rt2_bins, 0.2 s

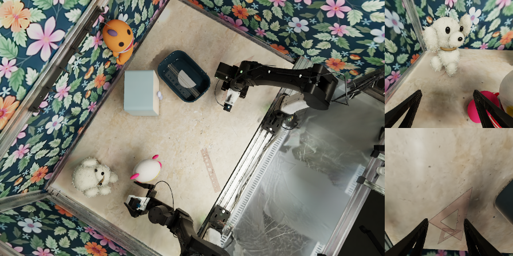R 242 -276 65, 1 -1 -100, 99 16 1, 63. L 385 342 101, 95 13 -29, 12 -99 -3, 92. Camera 255 56 1088, 5 -9 -99, -86 -51 0

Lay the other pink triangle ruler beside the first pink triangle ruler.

0 139 109 128 128 128 116 94 128 128 128 128 128 128 0
